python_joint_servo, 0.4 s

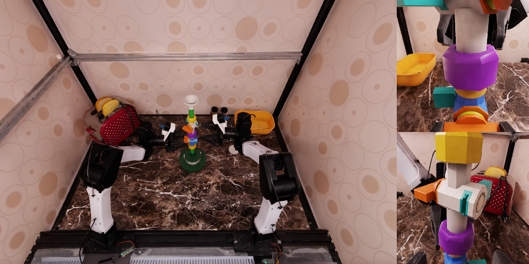R joints 13 104 65 31 -76 -11, 398 -83 249, 10 99 -2, 99 -10 5, 58. L joints -19 119 67 49 70 2, 398 3 187, 2 -100 -1, -100 -2 1, 46. Camera -131 -52 878, 64 -1 -77, -1 -100 1
right.servo_j([0.231, 1.812, 1.134, 0.543, -1.331, -0.190])
right.gripper.move(0.058)
left.servo_j([-0.340, 2.070, 1.163, 0.861, 1.225, 0.040])
left.gripper.move(0.046)

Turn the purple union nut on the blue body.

right.servo_j([0.236, 1.821, 1.124, 0.502, -1.334, -0.195])
right.gripper.move(0.059)
left.gripper.move(0.034)
